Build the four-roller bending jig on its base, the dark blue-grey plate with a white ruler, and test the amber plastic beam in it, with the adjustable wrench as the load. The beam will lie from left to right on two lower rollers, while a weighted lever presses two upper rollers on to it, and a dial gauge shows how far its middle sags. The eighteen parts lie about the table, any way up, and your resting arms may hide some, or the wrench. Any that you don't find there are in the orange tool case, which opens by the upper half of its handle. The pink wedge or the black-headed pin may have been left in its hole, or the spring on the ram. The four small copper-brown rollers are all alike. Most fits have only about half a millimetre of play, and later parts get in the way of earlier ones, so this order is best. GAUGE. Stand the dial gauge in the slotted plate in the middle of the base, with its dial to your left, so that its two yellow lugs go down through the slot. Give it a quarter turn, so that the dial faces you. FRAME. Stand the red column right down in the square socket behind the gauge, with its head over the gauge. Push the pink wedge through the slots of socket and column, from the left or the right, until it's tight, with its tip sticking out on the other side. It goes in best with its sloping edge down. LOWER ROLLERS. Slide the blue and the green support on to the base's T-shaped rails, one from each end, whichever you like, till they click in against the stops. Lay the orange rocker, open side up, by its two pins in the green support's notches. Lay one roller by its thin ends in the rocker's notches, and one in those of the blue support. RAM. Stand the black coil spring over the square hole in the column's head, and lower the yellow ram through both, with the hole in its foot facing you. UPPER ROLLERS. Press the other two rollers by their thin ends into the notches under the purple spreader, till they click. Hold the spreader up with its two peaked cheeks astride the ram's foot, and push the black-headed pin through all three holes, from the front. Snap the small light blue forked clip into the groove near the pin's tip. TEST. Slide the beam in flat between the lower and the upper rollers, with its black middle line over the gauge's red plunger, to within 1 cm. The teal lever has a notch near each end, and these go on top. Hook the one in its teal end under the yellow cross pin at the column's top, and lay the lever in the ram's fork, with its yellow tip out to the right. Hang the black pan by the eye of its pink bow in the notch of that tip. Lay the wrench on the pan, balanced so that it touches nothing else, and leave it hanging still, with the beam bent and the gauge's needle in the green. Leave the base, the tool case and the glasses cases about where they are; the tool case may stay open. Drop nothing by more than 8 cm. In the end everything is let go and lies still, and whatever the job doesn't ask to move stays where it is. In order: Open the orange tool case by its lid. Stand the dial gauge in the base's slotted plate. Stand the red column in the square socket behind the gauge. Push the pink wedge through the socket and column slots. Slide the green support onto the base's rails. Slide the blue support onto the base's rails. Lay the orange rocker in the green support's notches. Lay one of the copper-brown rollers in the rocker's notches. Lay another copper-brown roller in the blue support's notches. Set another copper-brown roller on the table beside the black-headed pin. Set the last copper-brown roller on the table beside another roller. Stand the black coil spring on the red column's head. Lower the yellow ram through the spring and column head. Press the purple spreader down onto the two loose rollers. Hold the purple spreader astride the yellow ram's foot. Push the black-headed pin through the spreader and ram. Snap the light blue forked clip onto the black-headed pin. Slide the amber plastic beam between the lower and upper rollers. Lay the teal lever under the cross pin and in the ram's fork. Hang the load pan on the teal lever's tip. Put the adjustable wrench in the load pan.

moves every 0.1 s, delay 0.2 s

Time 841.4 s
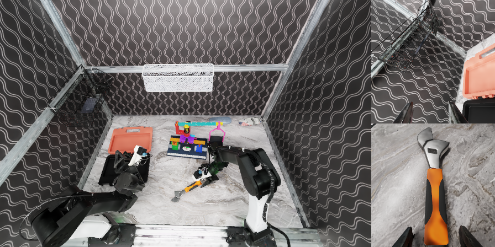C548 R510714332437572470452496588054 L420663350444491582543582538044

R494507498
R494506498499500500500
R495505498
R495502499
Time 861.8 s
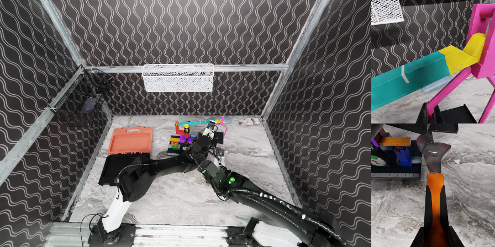C548 R533681337508572569599499489026 L532663386537506593592507462006

hold
hold
hold
hold
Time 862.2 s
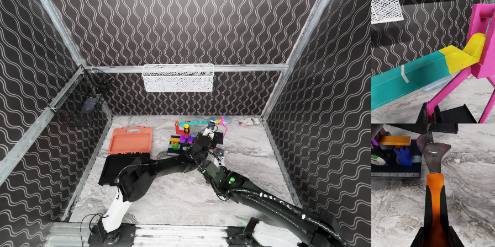C548 R533681337508572569599499489026 L532664386537507593592507462006

R500501497
R501502493
R503503488
R505503485
R508503482 L500498500
R511503481500502498490 L500495500
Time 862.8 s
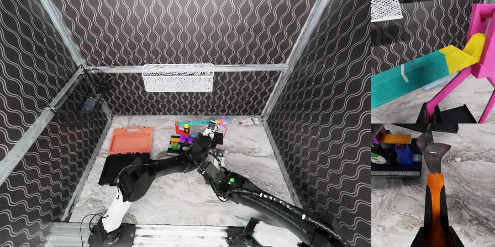C548 R532681335507572569599500490026 L532665386537509592592508462006

R514506480498502497490 L500494500
R515509480497501496490 L500494500
R514510483497501496490 L500494500
R514509485497501496490 L500494500
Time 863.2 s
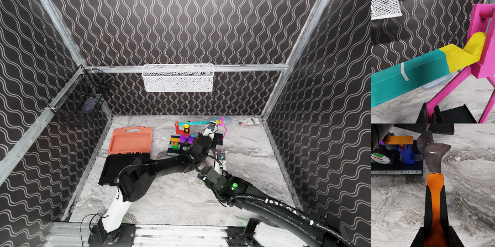C548 R533679331506571570599502489026 L532665386537509592592508462006

R513508486497501496490 L500494500
R513508485497500496490 L500495500
R512508487498500496490 L500496500
R512508487498500496490 L500497500
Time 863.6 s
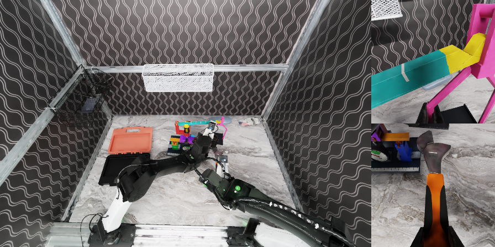C548 R535679328506571570599503488026 L532664386537508592592508462006

R512508487498500496490
R511508488498500496490
R510508490498500495490
R510509493498500495490
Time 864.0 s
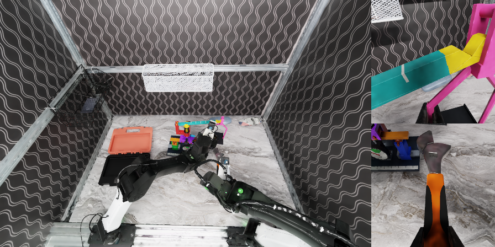C548 R536679326505571570599503489026 L532664386537507592592507462006

R509509494498500495490
R509509494498500495490
R508509494498500495490
R507507495498500496490
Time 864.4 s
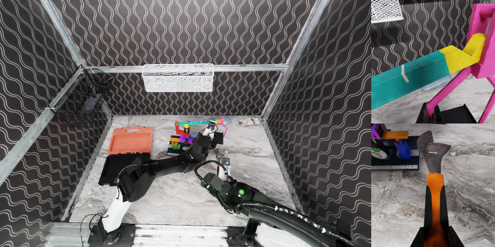C548 R536679326506571570599503489026 L532664386537507592592507462006

R505504496498500497490
R503501498
hold
hold
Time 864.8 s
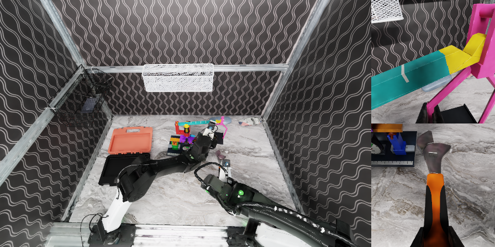C548 R538681325509572569599499489026 L532664386537507592592507462006

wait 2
L500500499500499499495
L500501498
L499502498501498497495
L499503497501498496495
L500506497500498496495
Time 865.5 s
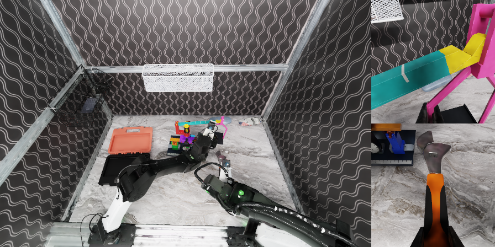C548 R538681324509572569599498489026 L532664386537507593592507463006

L500509496500498496495
L500511497499499496495
L500513497499499497495
L500515497499499497495
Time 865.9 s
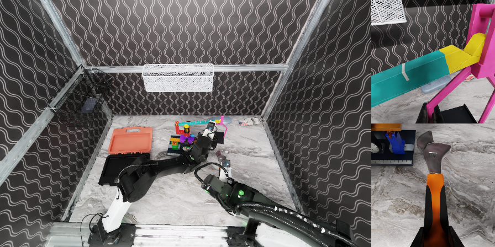C548 R538681324509572569599498489026 L532663385536504593593503464006

L500514497499499497495
L500515496498499497495
L500514496498500497495
L497513498
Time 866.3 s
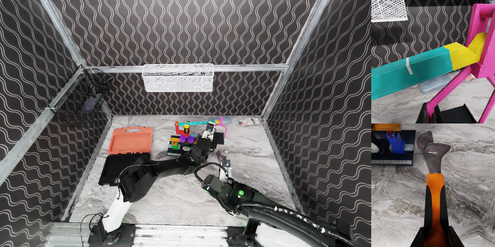C548 R538681324509572569599498489026 L531665385536503593593501464006

L495512500
L495510500
L496507500
L497504499
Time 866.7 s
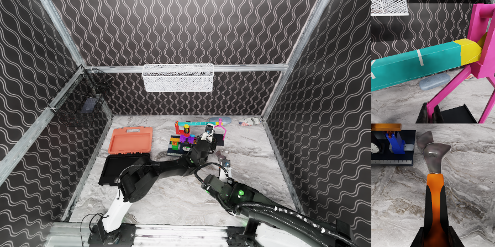C548 R538681324509572569599498489026 L531667384536504593593500464006

L498503500
L498502500
L498501500
L498502500
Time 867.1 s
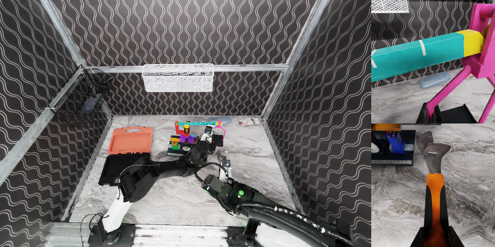C548 R538681324509572569599498489026 L530668384536504593593500464006

L498502500
hold
hold
L499498501
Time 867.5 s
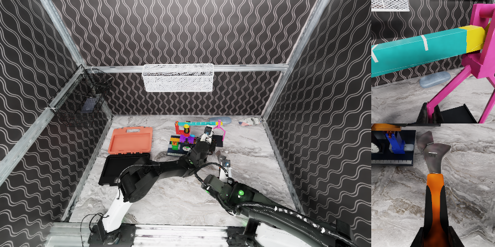C548 R538681324509572569599498489026 L530669384536504593593499464006

L500498501
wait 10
L500500500
L500501500
L500503499
L500506499
L500507499
L500509499
L500510499
L500511499
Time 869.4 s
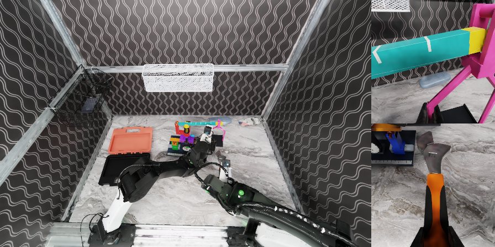C548 R538681324509572569599498489026 L530668384536503593593498464006

L500512499
L500512499
L500512499
L500511499
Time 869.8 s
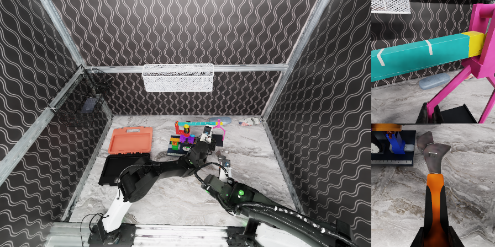C548 R538681324509572569599498489026 L530668384536503593593498464006

L501509499
L501506500
hold
hold
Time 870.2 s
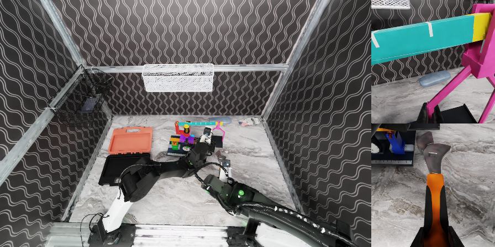C548 R538681324509572569599498489026 L530671384536504593593498464006

hold
L500501500500499501530
L500501500500499501530
L500501500500499501522
hold
